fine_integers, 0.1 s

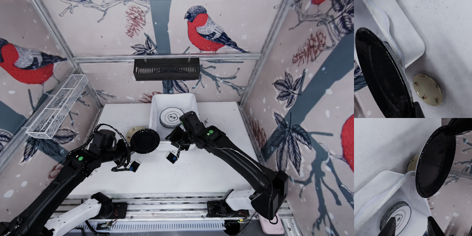R 248 -26 264, 30 67 -68, 26 63 73, 37. L 222 156 226, 51 -47 -72, -52 50 -70, 4. Camera -121 -63 877, 64 1 -77, -1 -100 -2
24836,-2568,26357,5451,26755,11549,3738,22238,15585,22574,-10433,24461,-9850,416

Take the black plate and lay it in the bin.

23114,-2555,26647,4952,27256,11700,3848,21670,13854,24521,-9288,24749,-10920,0
